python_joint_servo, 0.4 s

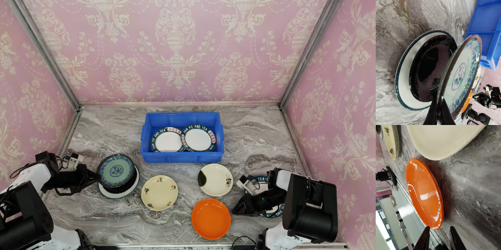R joints -17 89 34 -61 -43 -38, 143 -230 42, -12 75 -65, 11 -64 -76, 26. L joints 30 86 47 -49 46 0, 266 314 87, 38 -62 -69, 32 -61 73, 6. Camera -118 -49 887, 63 0 -78, 0 -100 -1
right.servo_j([-0.305, 1.557, 0.591, -1.070, -0.747, -0.657])
right.gripper.move(0.026)
left.servo_j([0.520, 1.500, 0.824, -0.857, 0.812, -0.005])
left.gripper.move(0.006)

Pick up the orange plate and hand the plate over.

right.servo_j([-0.168, 1.564, 0.507, -0.830, -0.812, -0.479])
right.gripper.move(0.027)
left.servo_j([0.503, 1.582, 0.709, -0.637, 0.807, -0.032])
left.gripper.move(0.000)
